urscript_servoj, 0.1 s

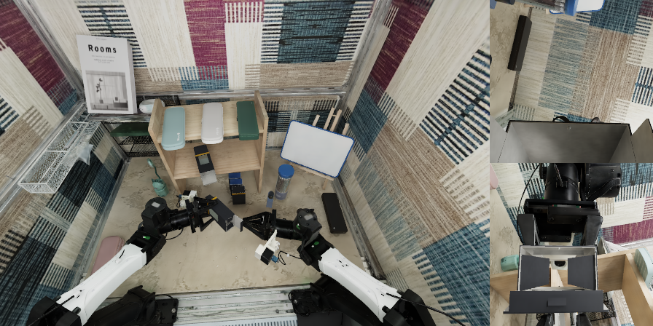R joints 31 54 24 31 -47 -80, 194 -51 267, 21 98 2, 16 -6 98, 15. L joints -24 63 35 19 46 -93, 254 56 254, 32 -94 -12, 23 -5 97, 61. Camera -83 -31 900, 64 -4 -77, -6 -100 0
servoj([0.5493, 0.9350, 0.4231, 0.5465, -0.8279, -1.3911]) # right
rq_move(214) # right
servoj([-0.4185, 1.0961, 0.6034, 0.3250, 0.8041, -1.6289]) # left
rq_move(88) # left

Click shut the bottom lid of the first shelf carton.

servoj([0.6138, 0.9712, 0.4436, 0.5549, -0.8400, -1.3851]) # right
rq_move(232) # right
rq_move(95) # left
